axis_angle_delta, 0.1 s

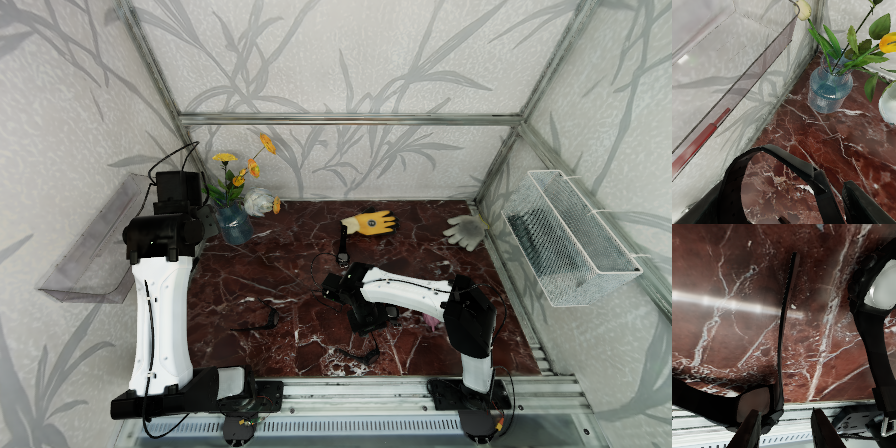R 150 -46 80, -14 -26 -96, 28 -94 21, 32. L 282 399 389, 59 45 -67, 54 -84 -8, 71. Camera -121 63 880, 64 -1 -77, -1 -100 0

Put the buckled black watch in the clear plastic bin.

right rotation: 0.86 -0.51 0.00 0.1; gripper: 3.2
left position: -1.8 3.6 2.0; rotation: -0.05 -0.53 0.85 8.2; gripper: 4.2
